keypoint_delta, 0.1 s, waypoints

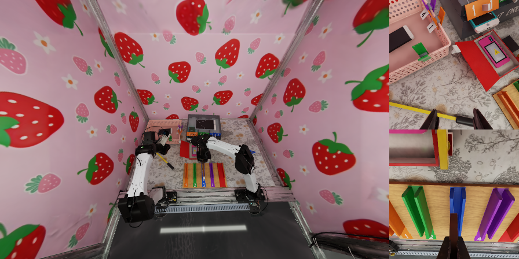R 65 804 335, -2 98 -20, 100 2 2, 9. L -199 685 404, 30 77 56, 88 0 -48, 40. Camera 893, 0 77 63, 100 0 0

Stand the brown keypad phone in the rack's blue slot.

R502501500512501499494500499 L501499500503501498495501501
